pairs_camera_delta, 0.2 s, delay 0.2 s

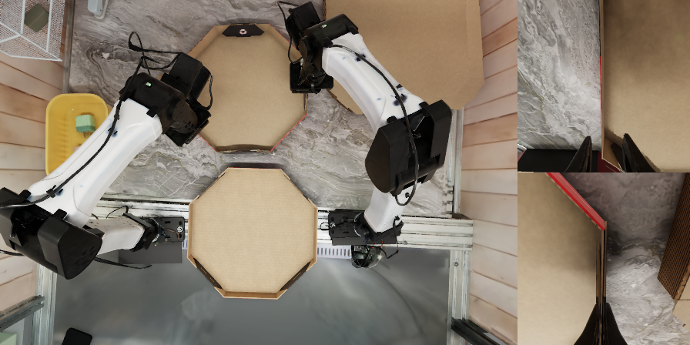R 130 -229 701, 4 4 100, 100 -1 -4, 5. L -164 -113 657, 0 2 100, 69 -73 1, 29. Camera 739, 0 -2 -100

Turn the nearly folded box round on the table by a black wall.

R: position x=-1 y=-2 z=+8 rotation rx=-0.2 ry=-0.6 rz=-0.3 grip=-5 | L: rotation rx=-0.1 ry=-0.1 rz=+0.0 grip=+2
